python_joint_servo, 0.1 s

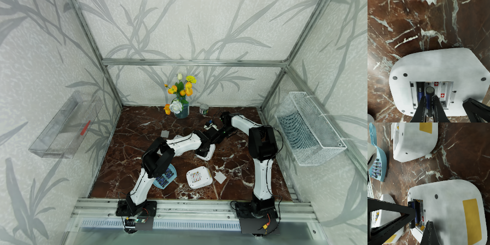R joints 13 128 96 -63 -45 -38, 365 -96 63, -22 67 -71, 67 -42 -61, 0. L joints -50 123 95 -42 -8 -115, 321 -59 53, 29 -17 -94, 85 -40 34, 10. Camera -131 60 892, 62 1 -78, 1 -100 0
right.servo_j([0.230, 2.228, 1.672, -1.101, -0.779, -0.655])
right.gripper.move(0.000)
left.servo_j([-0.877, 2.148, 1.650, -0.737, -0.144, -2.002])
left.gripper.move(0.010)

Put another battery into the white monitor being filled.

right.servo_j([0.230, 2.245, 1.671, -1.086, -0.732, -0.659])
left.servo_j([-0.884, 2.157, 1.648, -0.728, -0.168, -2.002])
left.gripper.move(0.006)
